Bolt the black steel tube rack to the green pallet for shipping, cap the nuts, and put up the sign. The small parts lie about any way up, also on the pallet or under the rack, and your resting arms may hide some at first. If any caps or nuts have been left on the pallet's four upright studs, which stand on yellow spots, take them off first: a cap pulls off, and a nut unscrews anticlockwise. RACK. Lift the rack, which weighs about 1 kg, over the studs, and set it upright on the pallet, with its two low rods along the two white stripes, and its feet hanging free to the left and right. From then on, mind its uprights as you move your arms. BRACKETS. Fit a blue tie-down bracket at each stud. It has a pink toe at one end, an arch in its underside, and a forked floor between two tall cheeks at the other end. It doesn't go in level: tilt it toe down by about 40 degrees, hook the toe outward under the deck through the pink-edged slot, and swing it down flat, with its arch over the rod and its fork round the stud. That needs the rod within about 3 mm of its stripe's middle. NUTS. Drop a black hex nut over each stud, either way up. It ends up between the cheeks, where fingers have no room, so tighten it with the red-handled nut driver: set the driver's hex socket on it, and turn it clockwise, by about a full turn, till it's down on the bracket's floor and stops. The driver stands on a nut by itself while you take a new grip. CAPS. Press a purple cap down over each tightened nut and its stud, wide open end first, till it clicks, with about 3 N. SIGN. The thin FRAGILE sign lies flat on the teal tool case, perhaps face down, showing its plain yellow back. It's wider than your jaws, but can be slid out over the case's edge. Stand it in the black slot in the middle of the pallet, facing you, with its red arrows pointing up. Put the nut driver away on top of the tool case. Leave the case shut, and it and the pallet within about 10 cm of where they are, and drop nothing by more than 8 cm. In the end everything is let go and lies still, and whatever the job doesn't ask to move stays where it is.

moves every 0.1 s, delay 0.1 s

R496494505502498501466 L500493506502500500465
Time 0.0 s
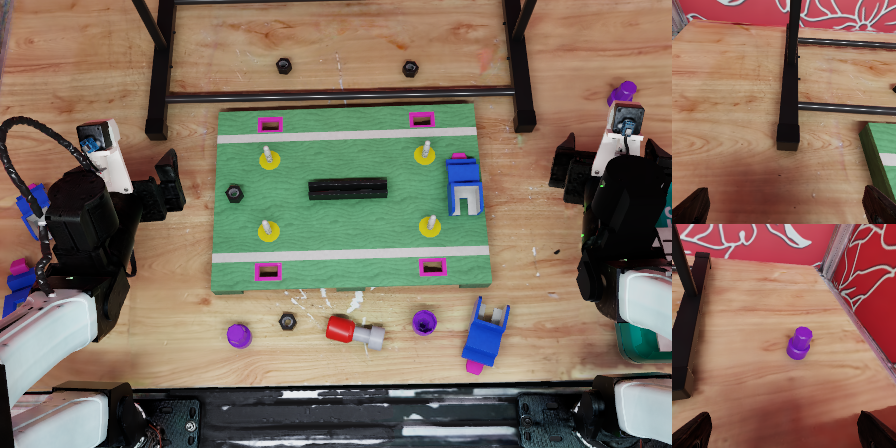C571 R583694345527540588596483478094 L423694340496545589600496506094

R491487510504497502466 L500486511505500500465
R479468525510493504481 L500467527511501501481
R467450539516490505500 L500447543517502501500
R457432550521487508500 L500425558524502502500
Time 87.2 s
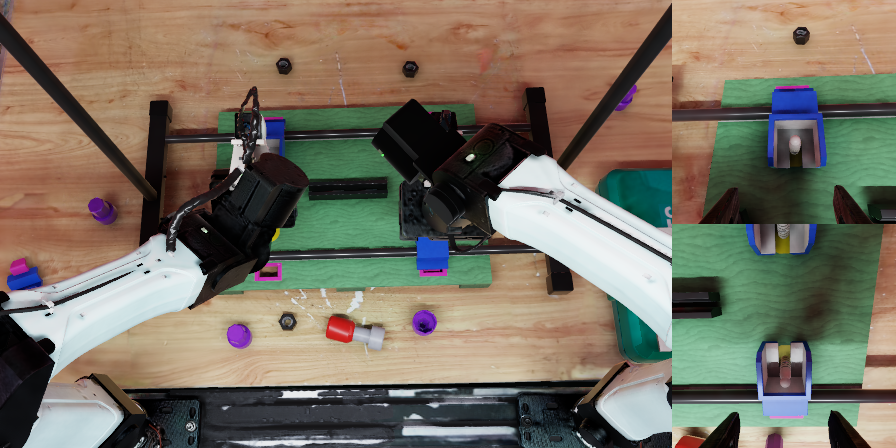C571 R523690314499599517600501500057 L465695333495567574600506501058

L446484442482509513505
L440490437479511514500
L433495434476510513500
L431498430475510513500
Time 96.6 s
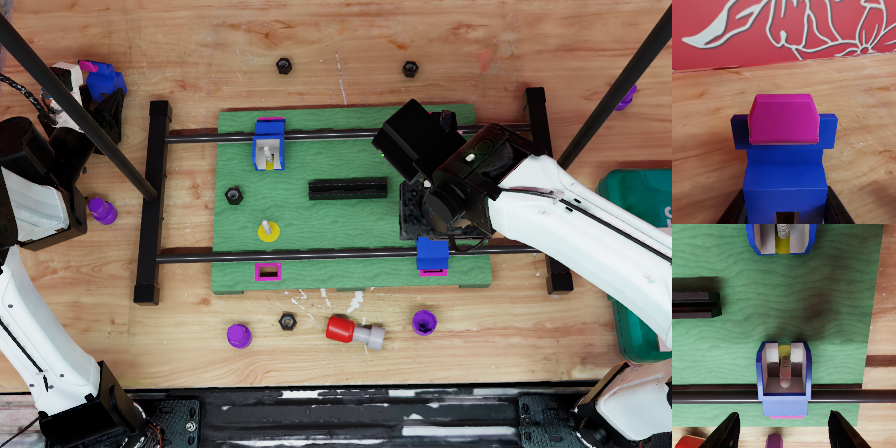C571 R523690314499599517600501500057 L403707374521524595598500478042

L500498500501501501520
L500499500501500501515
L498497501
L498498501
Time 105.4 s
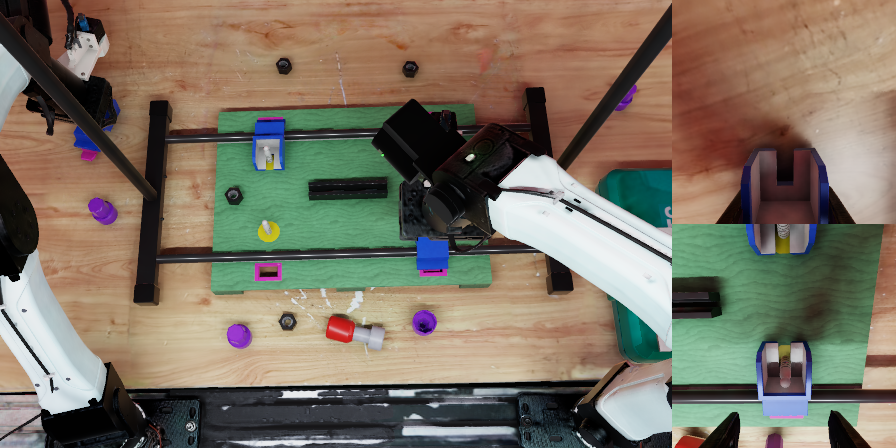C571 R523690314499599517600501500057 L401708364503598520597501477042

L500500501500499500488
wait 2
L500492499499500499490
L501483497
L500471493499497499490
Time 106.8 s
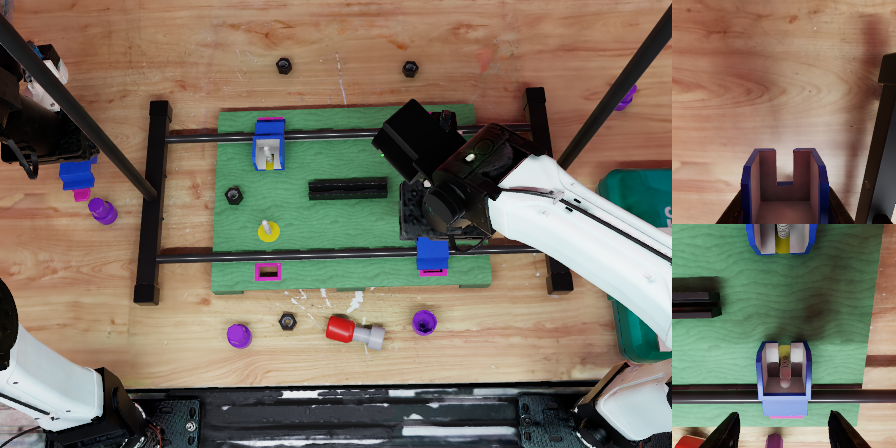C571 R523690314499599517600501500057 L403692339501598522599496514042

L501465435523459505490
L514469446528467509490
L526473454531475512490
L537478469532487511490
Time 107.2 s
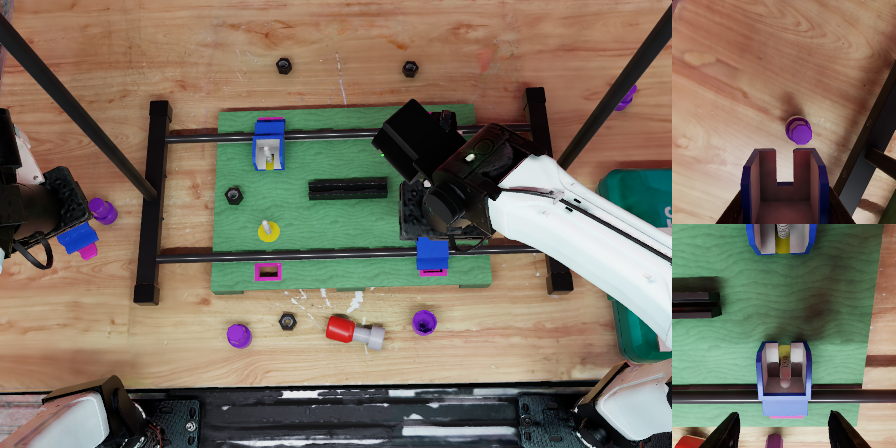C571 R523690314499599517600501500057 L408685316486591538589495545042

L537480481532494510490
L538481495532500508490
L540481504531505507490
L547476511533508505490
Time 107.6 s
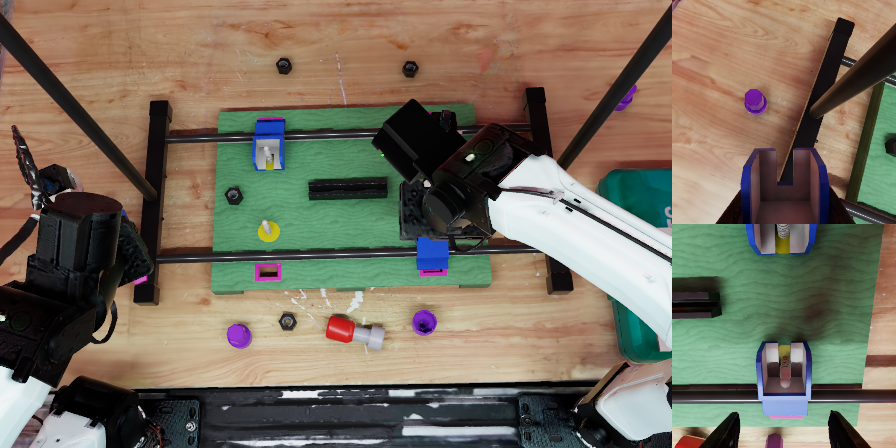C571 R523690314499599517600501500057 L428682307484574565594491533042

L554472515534509504490
L564469513536508503490
L570469510537506503490
L565477503535503502490
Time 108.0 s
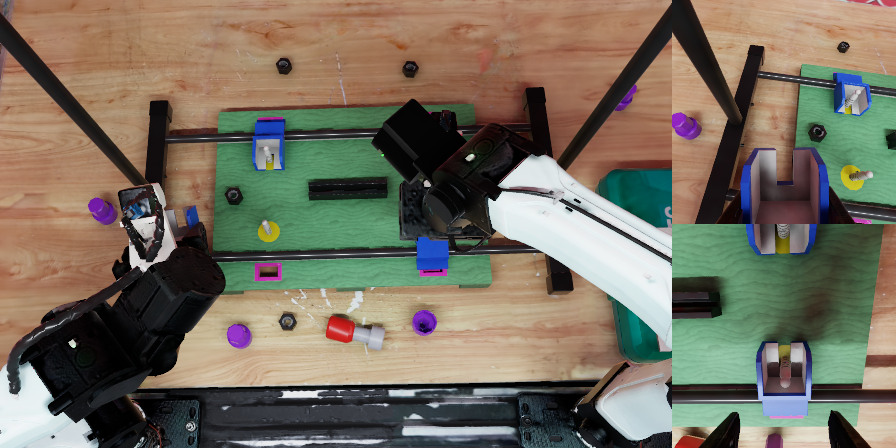C571 R523690314499599517600501500057 L453680308496555584600496508042

L557483498533500499490
L533494498525497497490
L516500500518496495490
L500501503512495495490
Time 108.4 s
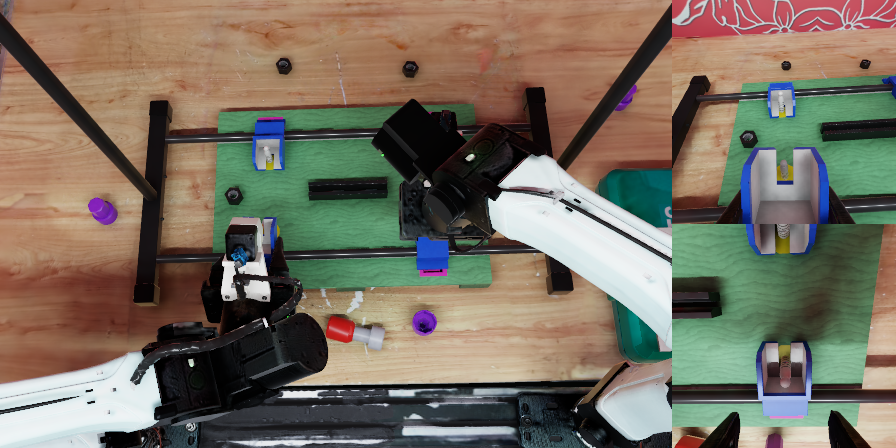C571 R523690314499599517600501500057 L470684306500538593600503499042

L495501503508495496490
L494499503507496497490
L494499503506496497490
L493498503506497498490
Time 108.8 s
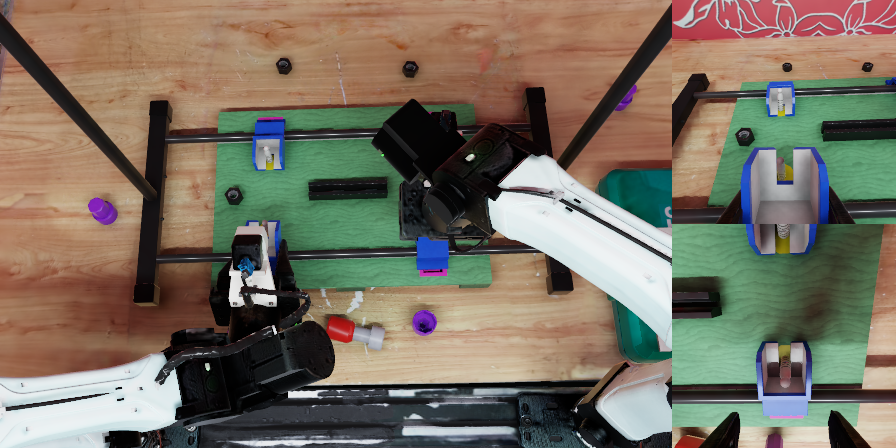C571 R523690314499599517600501500057 L470688306499535594600502500042

L494494502505497498490
L494490502505497498490
L494490502505497499490
L494490503505497499490
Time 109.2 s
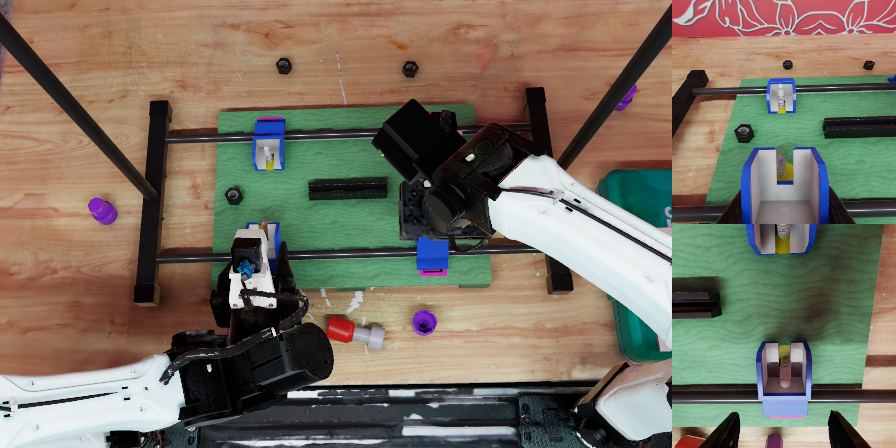C571 R523690314499599517600501500057 L469689306499535594600502500042

L494490503505497499490
L495491502504497499490
L495493501503498500490
L497495501
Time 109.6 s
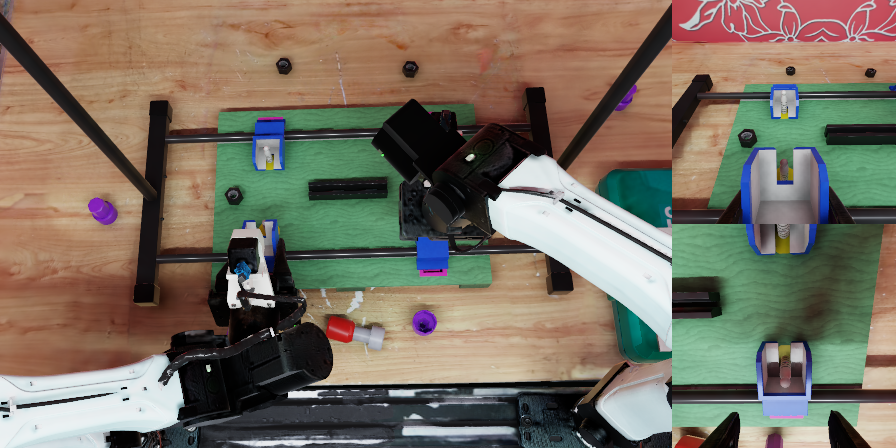C571 R523690314499599517600501500057 L469687306497532595600500503042

L498498500
hold
hold
hold
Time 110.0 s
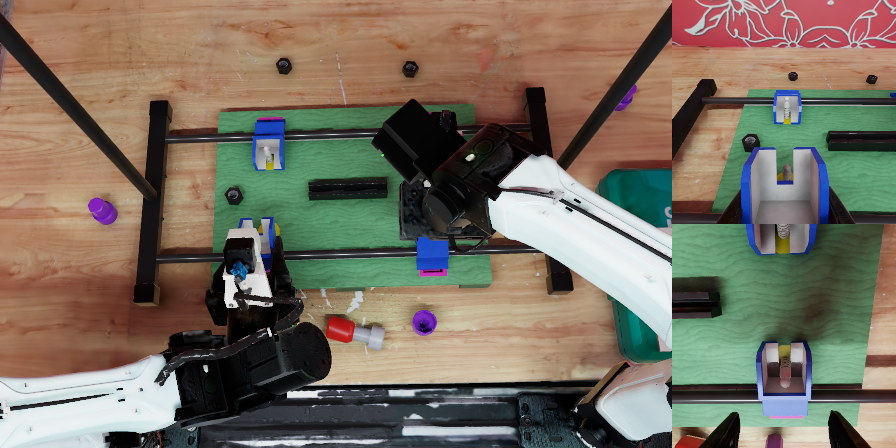C571 R523690314499599517600501500057 L468686307497530595600500504042

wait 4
L501505500
L503509500500501499490
L503508500
L504505500
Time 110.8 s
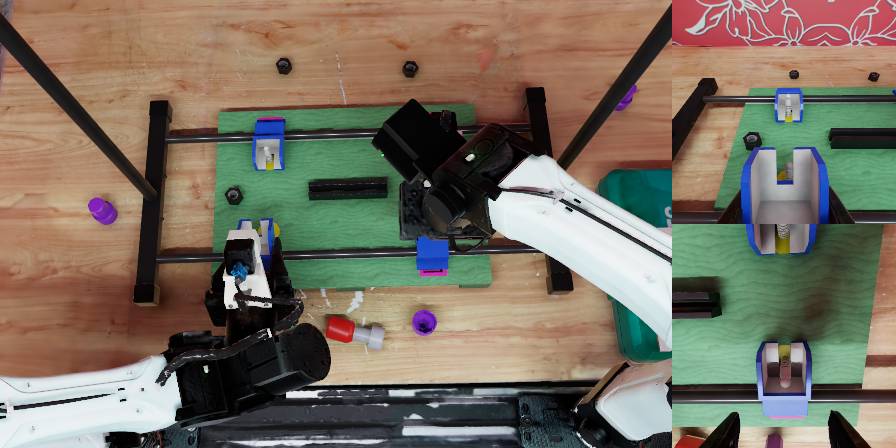C571 R523690314499599517600501500057 L467688306496531595600502503042

L505500501
L505499501
L505500501
L504500501
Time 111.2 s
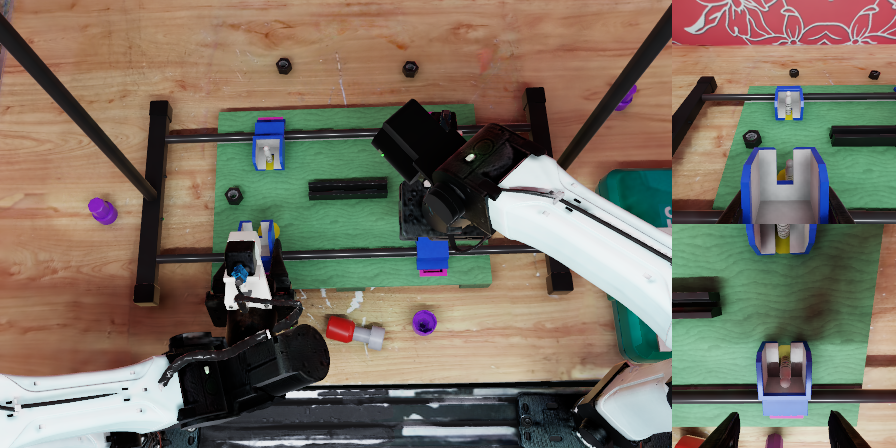C571 R523690314499599517600501500057 L468688306497530595600501503042

L503501500
L503501500
L502501500
hold
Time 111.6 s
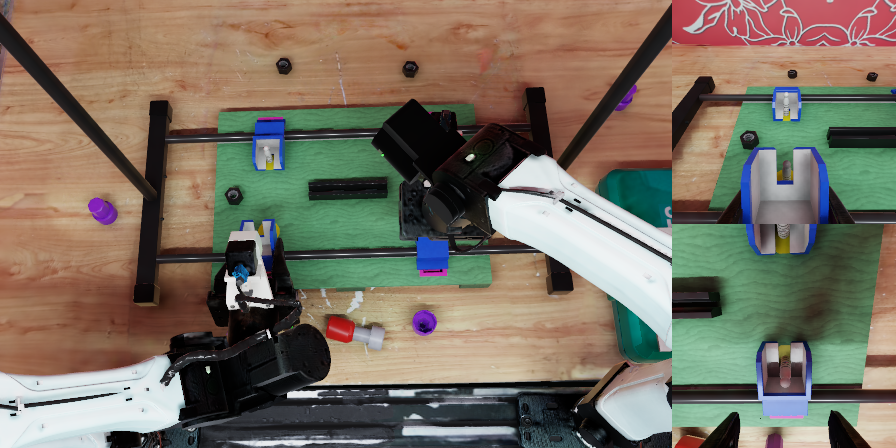C571 R523690314499599517600501500057 L468688307497530595600500503042

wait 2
L501502500
L502504500
L502506500
L501508499
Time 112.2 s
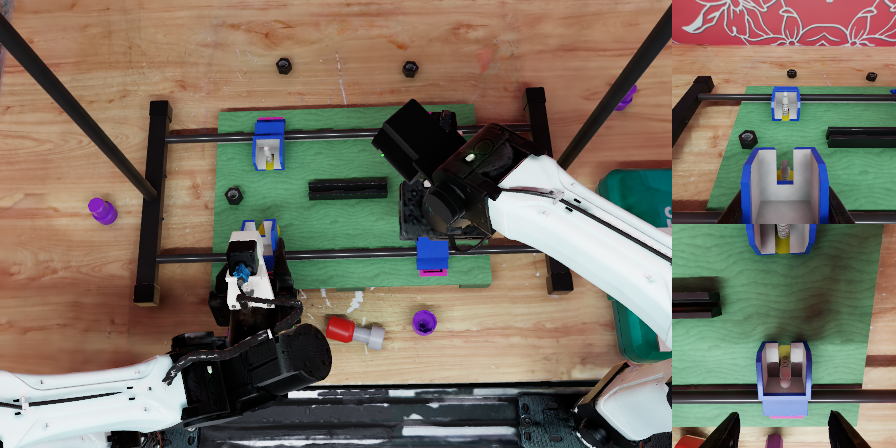C571 R523690314499599517600501500057 L469689307497530595600500503042

L500506499
L499504499
L500504498
L500505496
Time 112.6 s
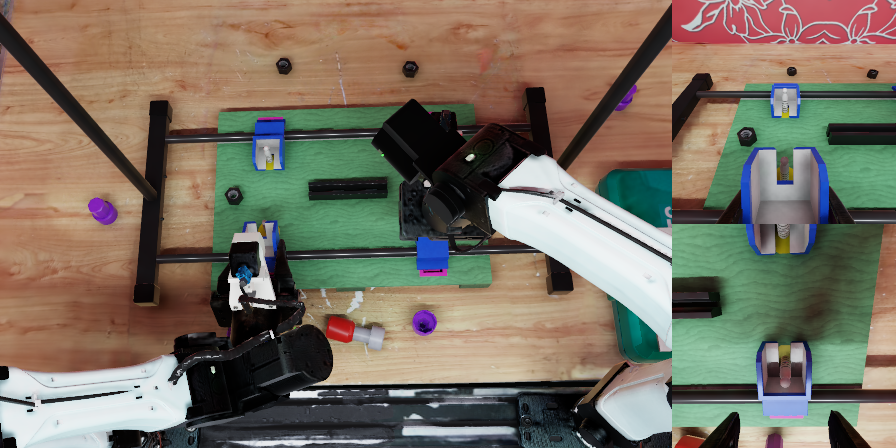C571 R523690314499599517600501500057 L469690307497530595600500503042

L500507495
L499508496
L499510496
L499511496
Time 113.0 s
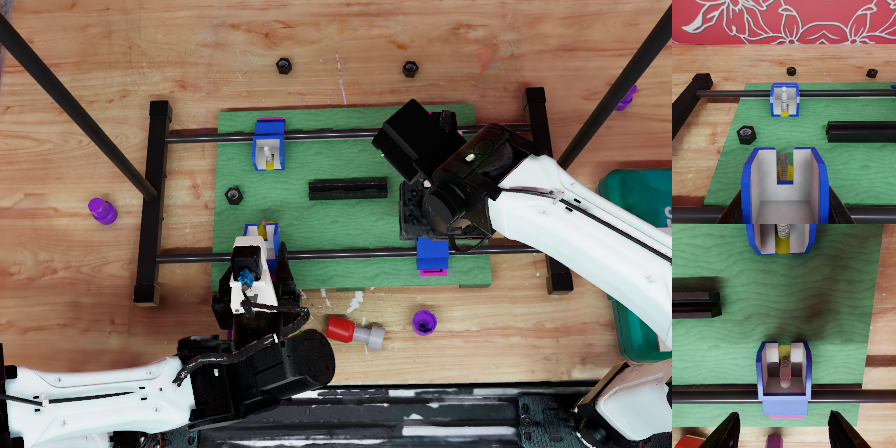C571 R523690314499599517600501500057 L469691306497529596600501503042

L499508497
L499505498
L499503499
L499503499
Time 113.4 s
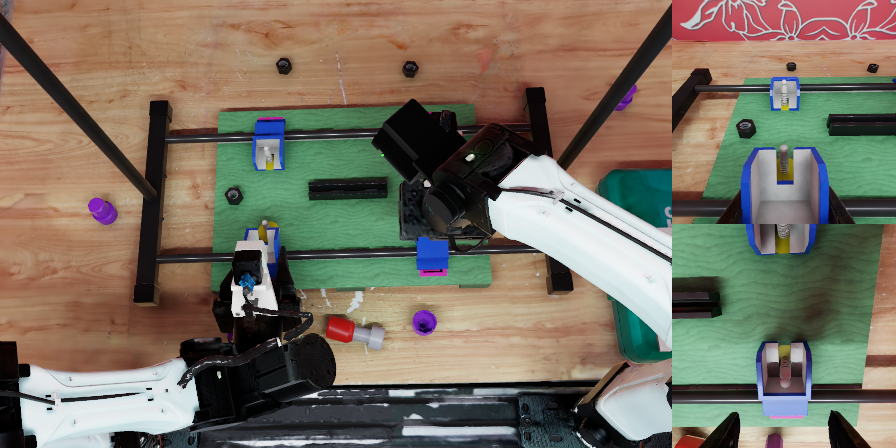C571 R523690314499599517600501500057 L469693305497530595600501503042

L499503499
L499503499
L499502499
hold
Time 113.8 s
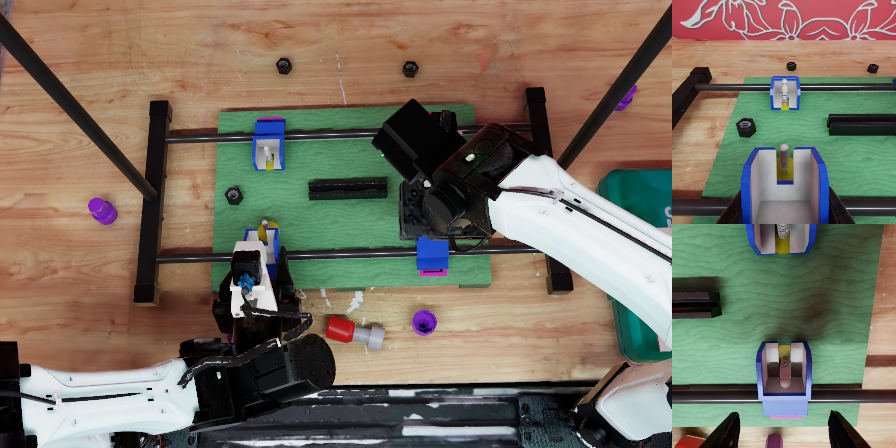C571 R523690314499599517600501500057 L469693305497530595600500503042

hold
L500507500492501502490
L500513500484503504490
L501515503476504503490
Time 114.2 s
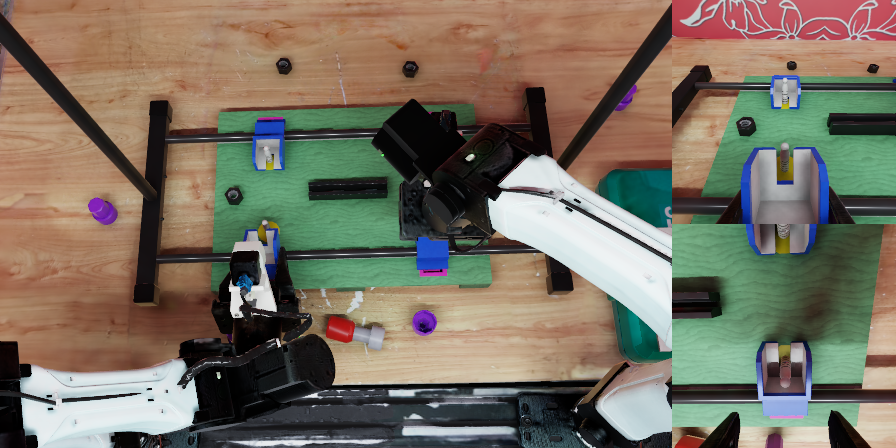C571 R523690314499599517600501500057 L469693305497531595600500503042

L502517504471504502490
L502518503469504502490
L502517502469504502490
L502517501469504501490
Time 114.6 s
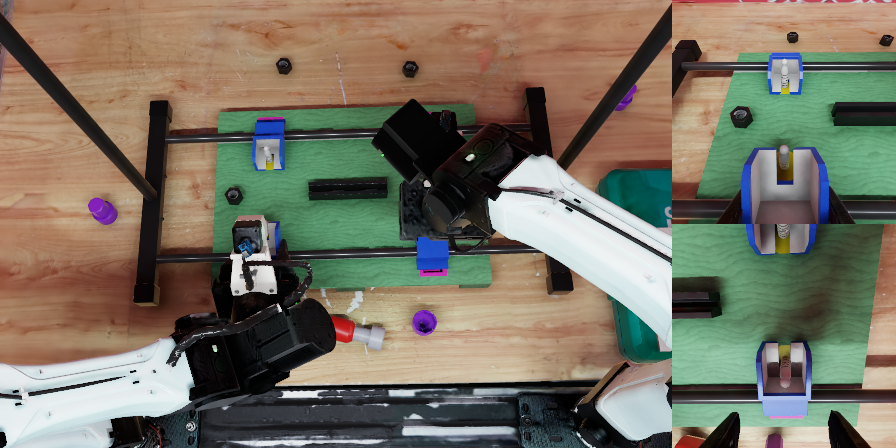C571 R523690314499599517600501500057 L469695309497553585600501503042

L502517499469504500490
L502517498469504499490
L503517497469505500490
L503517496469505500490
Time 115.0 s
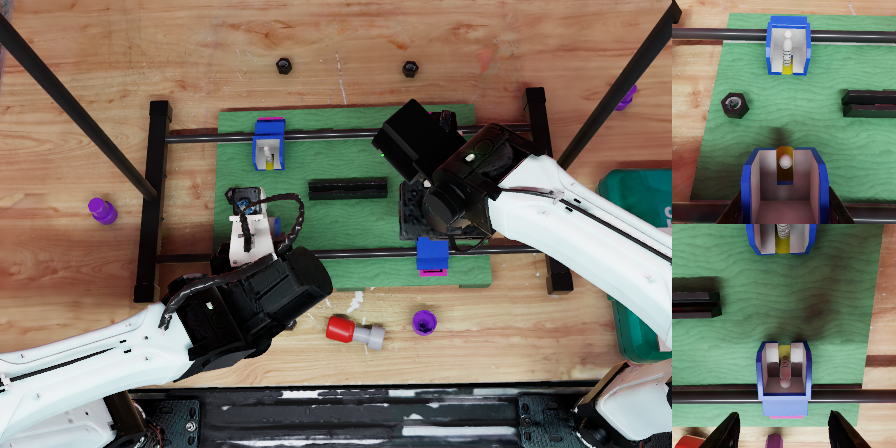C571 R523690314499599517600501500057 L468697311497571571600499505042

L503517495469505500490
L503516495471505500490
L502515496472504500490
L502513498476503500490
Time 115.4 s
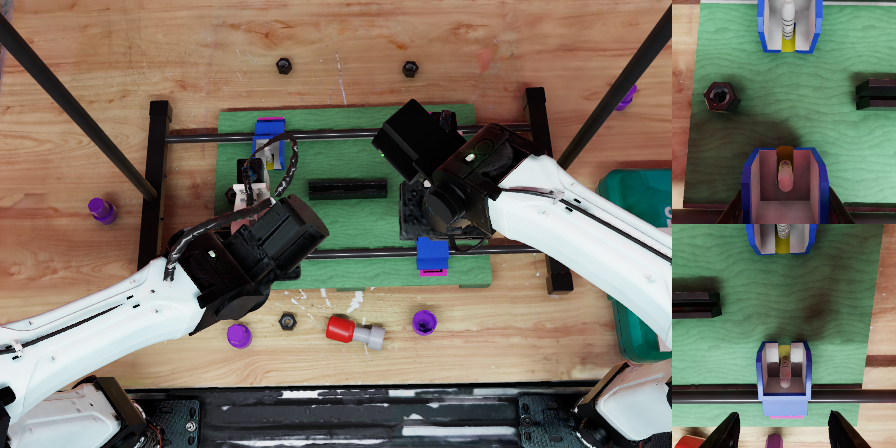C571 R523690314499599517600501500057 L468700313498586551600500505042

L501511501480502500490
L501508500486502499490
L502505499491502499490
L501504498495502499490
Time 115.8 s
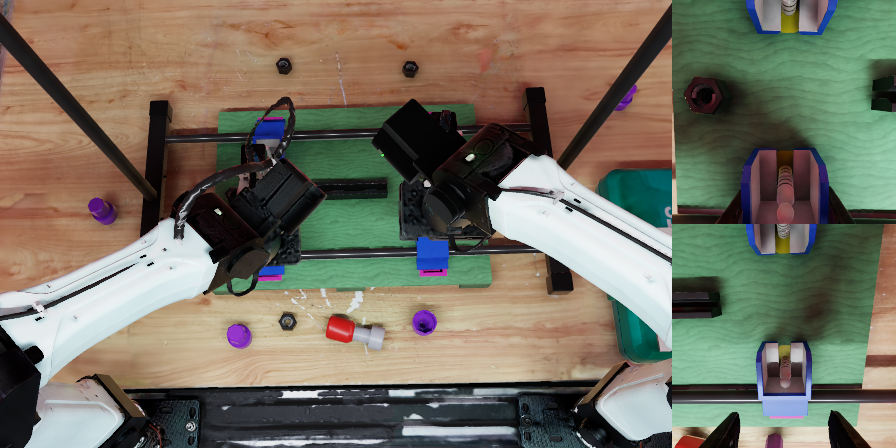C571 R523690314499599517600501500057 L468702314498593536600501505042

L501503499496502500490
L501503499496502500490
L501503499496502500490
L501503499497502500490
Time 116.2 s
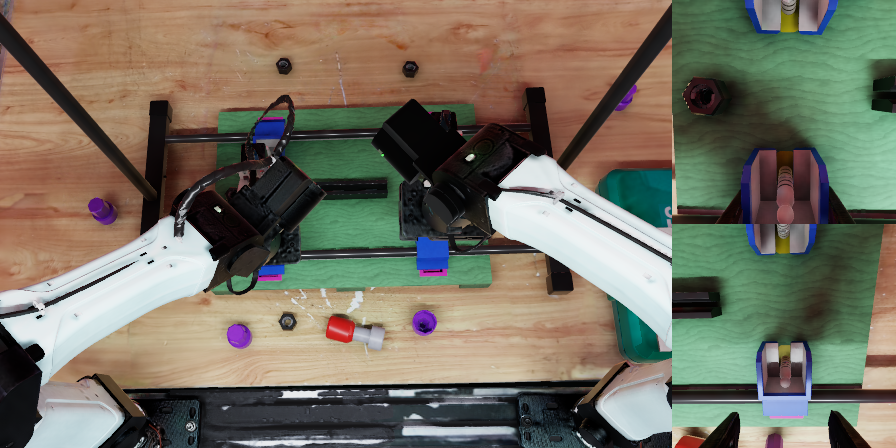C571 R523690314499599517600501500057 L468702314498594535600501505042

L501503499497502500490
L501503499497502500490
L501503499497502500516
L501503499497501500516
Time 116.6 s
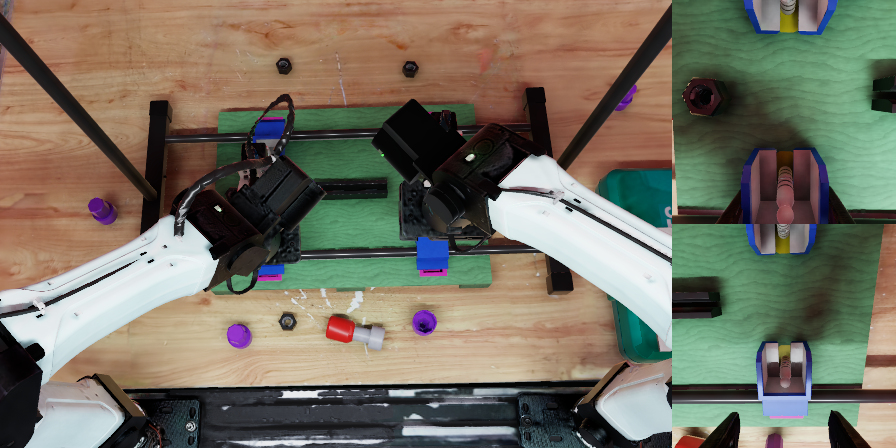C571 R523690314499599517600501500057 L468702314498594535600501504043

L501502499497501500513
L500498501
L500495502
L500495502
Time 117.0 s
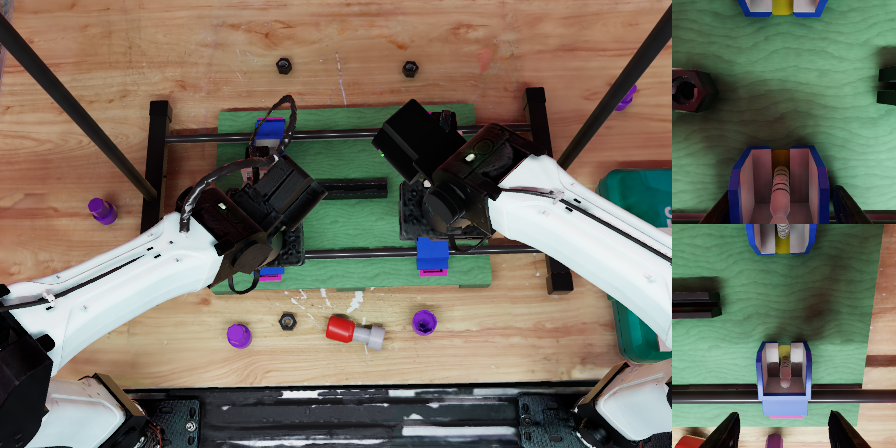C571 R523690314499599517600501500057 L469704313499595531600500503056

L496488496500500501500
L492481489498500503500
L492467487498499503500
L493457486
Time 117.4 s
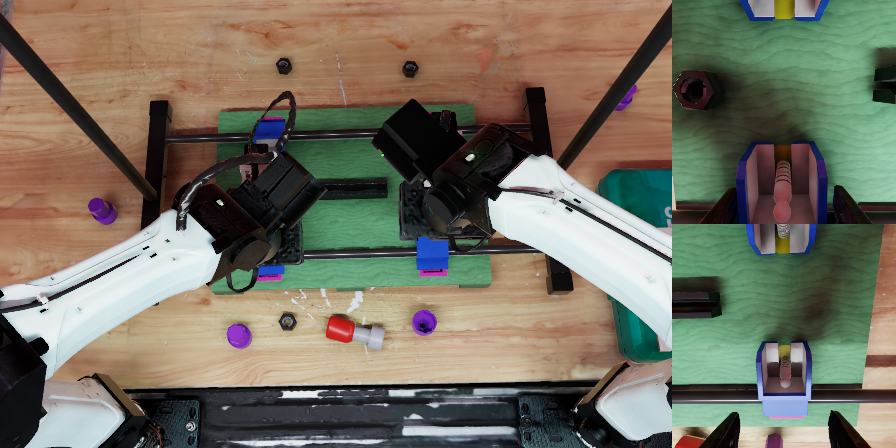C571 R523690314499599517600501500057 L468700312498595530600501503056

L491459497501491501489
L486467506502483500489
L475479522502471501493
L464486536503461502500
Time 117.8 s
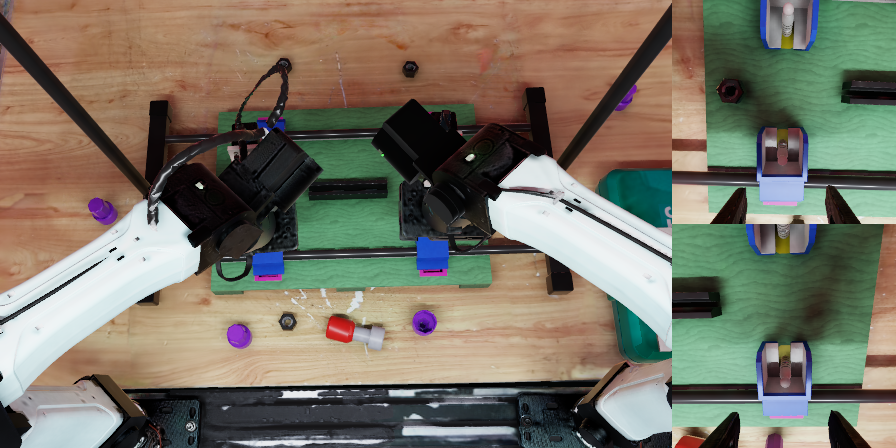C571 R523690314499599517600501500057 L468687315498595532599497513046

L465500538503465503500
L472512531503472503500
L481522515501484504500
L488525510501491503500
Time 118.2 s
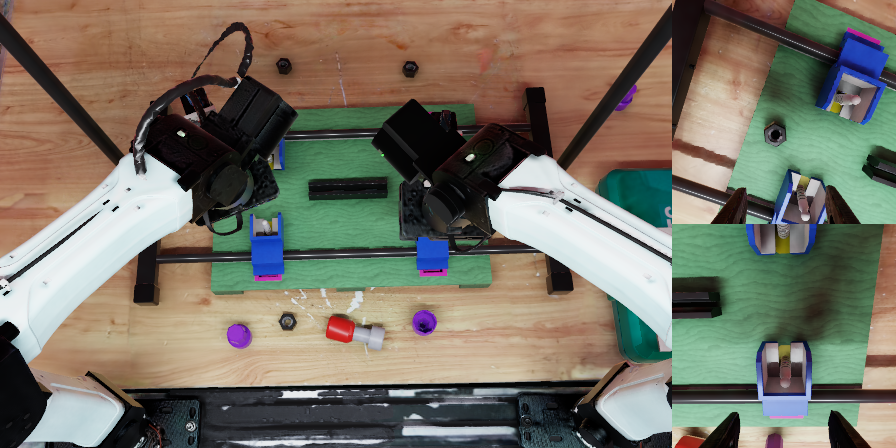C571 R523690314499599517600501500057 L459688325487595530591499542046

L492520505502495503500
L493515502501496503500
L494509501501497503500
L494507500501497503500
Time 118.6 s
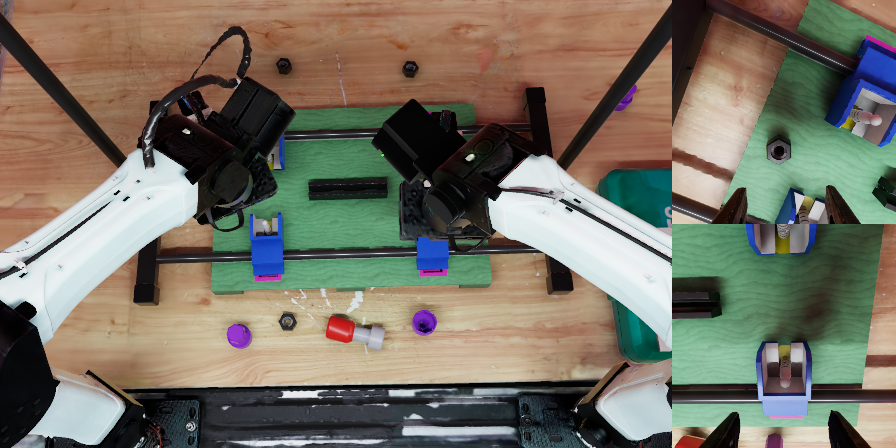C571 R523690314499599517600501500057 L458691327487594530590499543046

L493507500501497503500
L493507499501497503500
L494507498500497503500
L496504499500498502500
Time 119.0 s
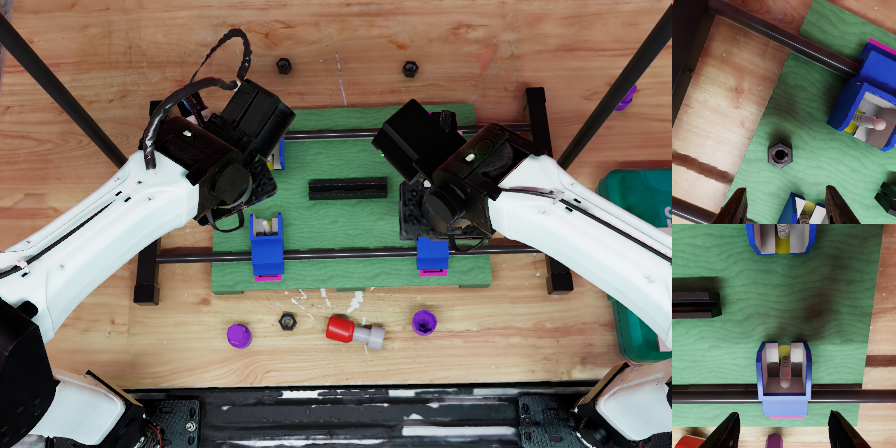C571 R523690314499599517600501500057 L457693327485594531589500545046

L498502500
hold
hold
hold
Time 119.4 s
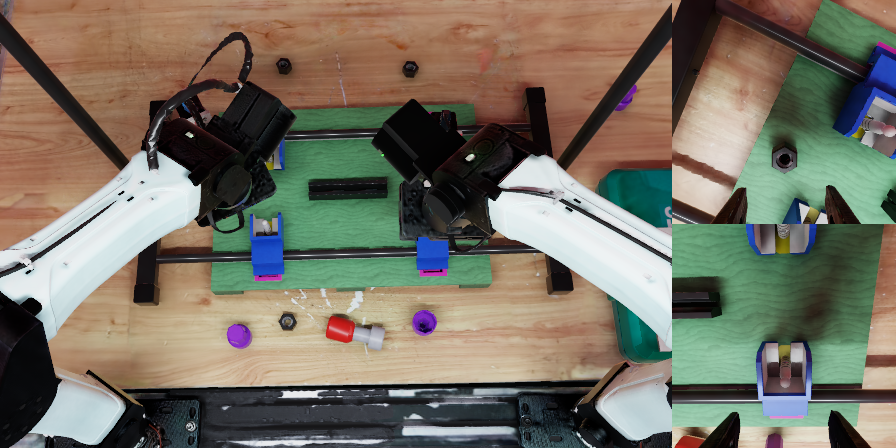C571 R523690314499599517600501500057 L457693327484594531589500546046

hold
hold
L500507502500499500500
L499514504501499499500
L498521505
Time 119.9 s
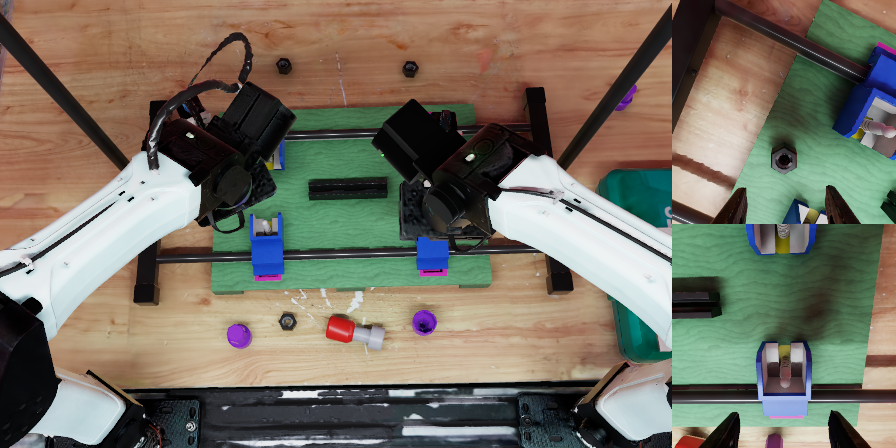C571 R523690314499599517600501500057 L457695327484594531589500546046

L497524507
L499520508501499500500
L500517507
L502509506
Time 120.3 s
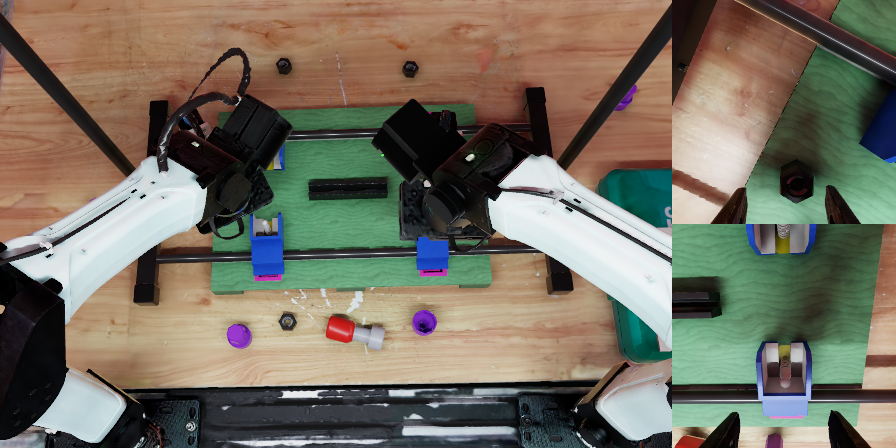C571 R523690314499599517600501500057 L455702328482594530588501548046

L501504504
L501500504
L501500503
L500500502
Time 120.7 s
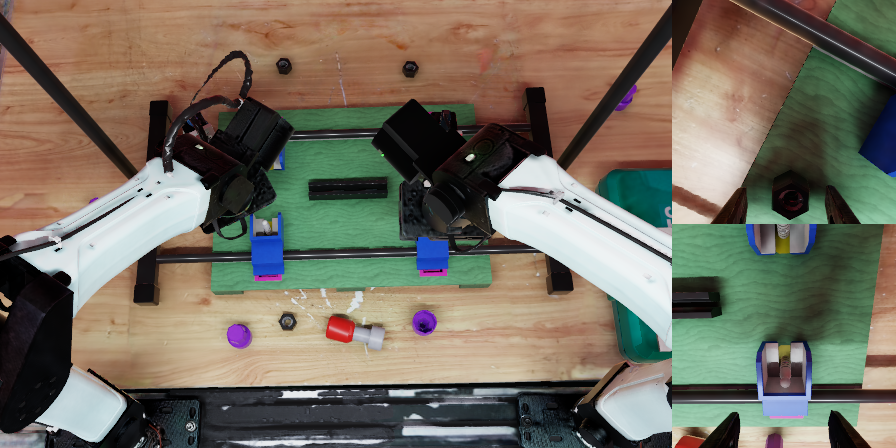C571 R523690314499599517600501500057 L455703328483594531588500548046

hold
L500500501499501500464
L500500500499501500464
L500500500499501500480
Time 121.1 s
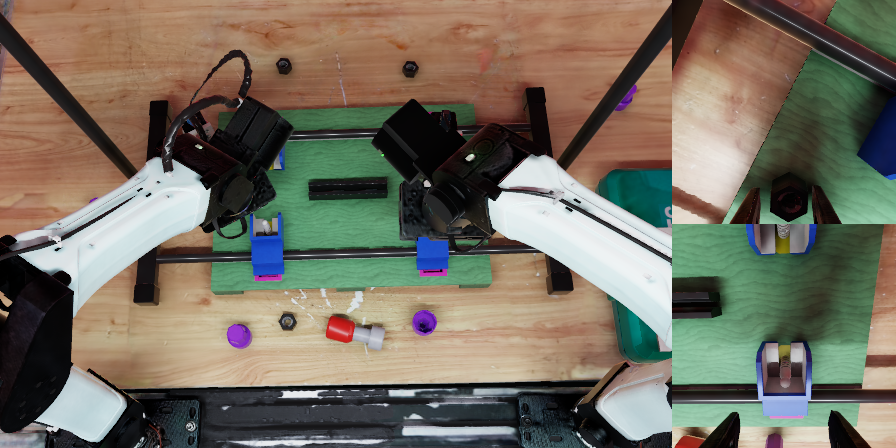C571 R523690314499599517600501500057 L455703329483594531587500549021

L501499500499501500489
L501499500499501500489
L501499500500501500489
hold
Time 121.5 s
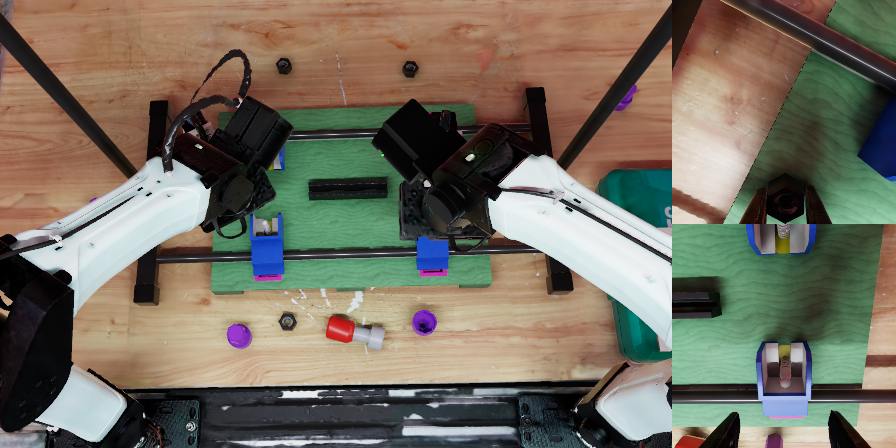C571 R523690314499599517600501500057 L455703329483594531588500548021

hold
L499491497498500501490
L496483494496500502490
L499470496496501502490
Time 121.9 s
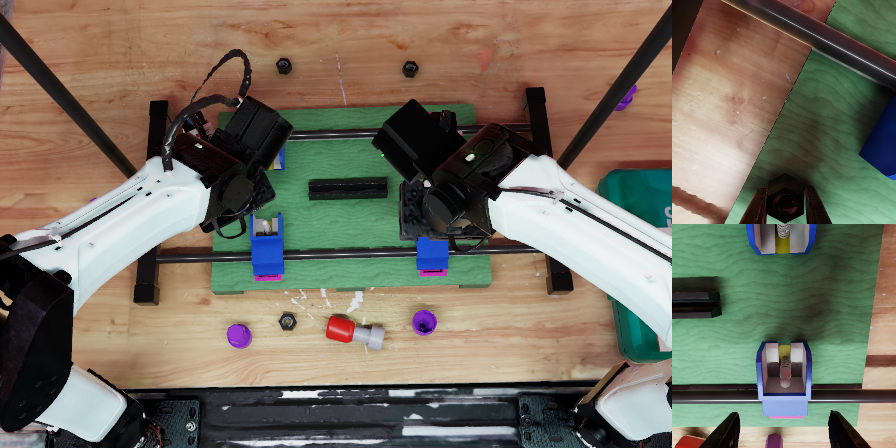C571 R523690314499599517600501500057 L455702328482594529588502547021

L501460499497503501490
L515454515499509500490
L528451529500515499490
L534461535501516498490
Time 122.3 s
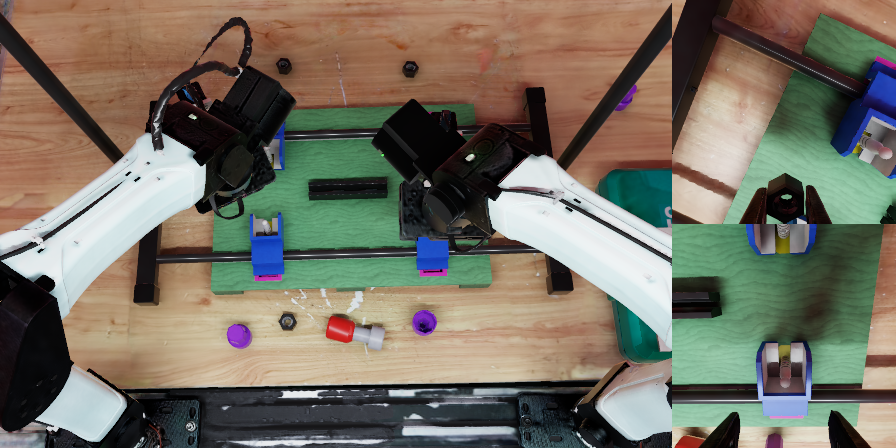C571 R523690314499599517600501500057 L459688335484593532591502542021

L533476531500516498490
L522498515498512499490
L515510506498509499490
L510514499499506499490
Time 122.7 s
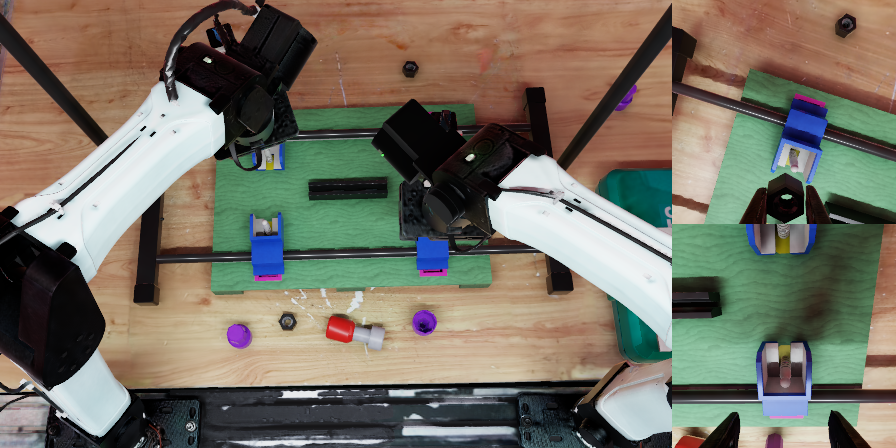C571 R523690314499599517600501500057 L465684344488593534595501532021

L508514499500504498490
L507515498
L507515498500502498490
L508510499
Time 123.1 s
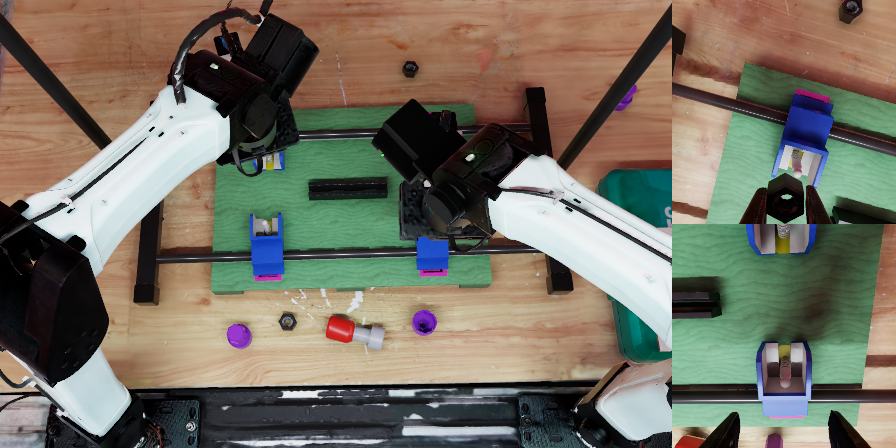C571 R523690314499599517600501500057 L465688343487594533595503530021

L508506500
L508504500
L507503499
L507503499
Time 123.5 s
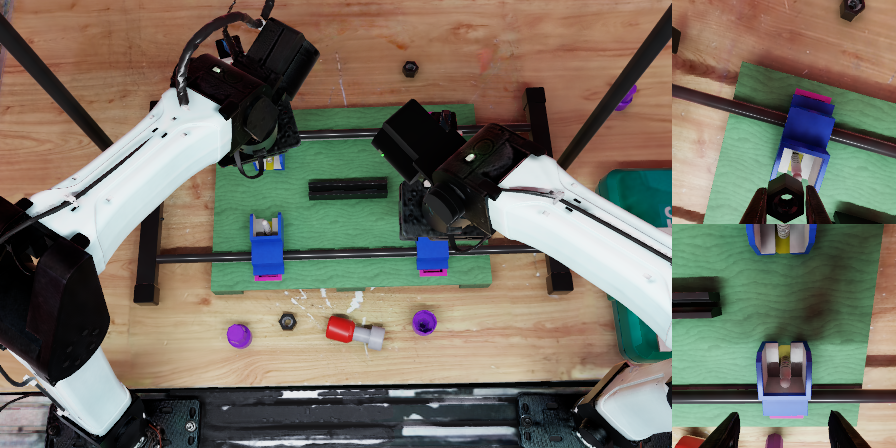C571 R523690314499599517600501500057 L465689343488594533596502529021

L507503498
L506503498
L504502499
L503501499
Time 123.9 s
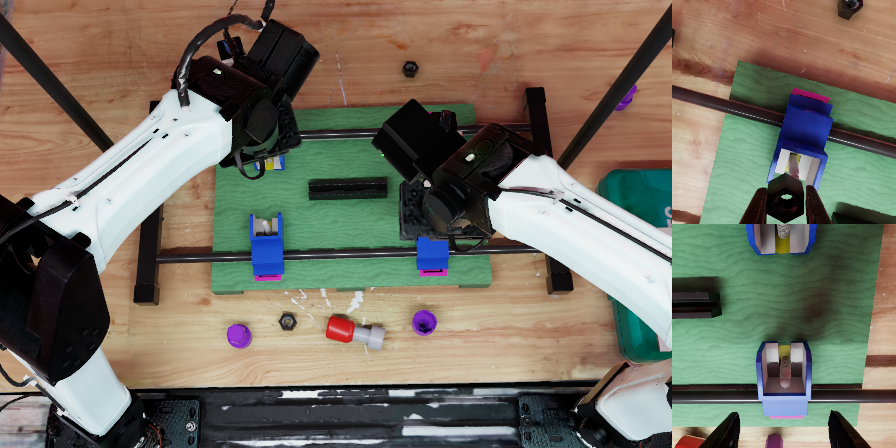C571 R523690314499599517600501500057 L466690343489594533596501529021

L502500500
L501500499
hold
hold
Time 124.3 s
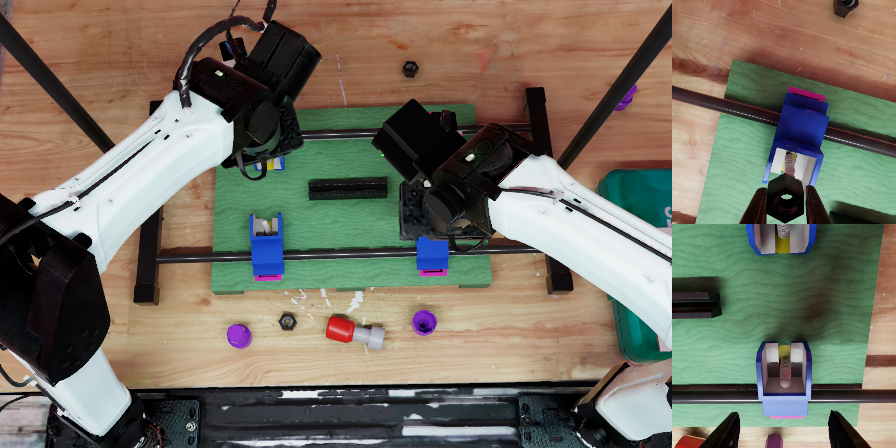C571 R523690314499599517600501500057 L467690343490594533596501529021

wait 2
L501503501
L503507501
L503507501
L502506501
L501504501
L500503502
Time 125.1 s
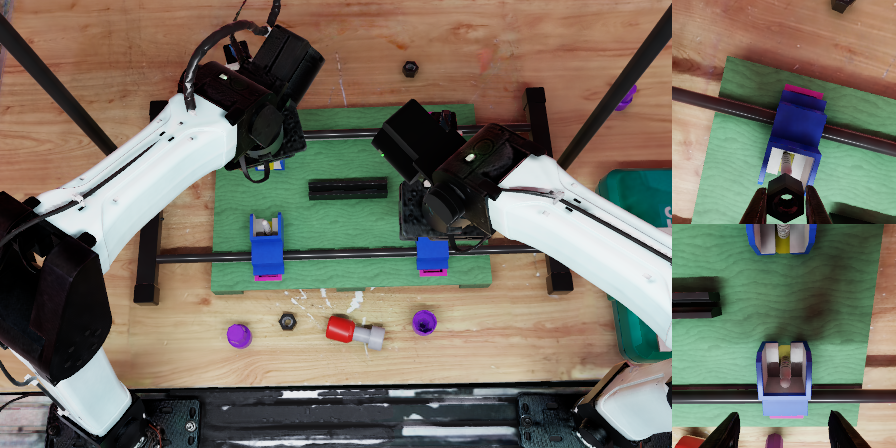C571 R523690314499599517600501500057 L468691343490594533596500528021

L500502501
hold
hold
hold
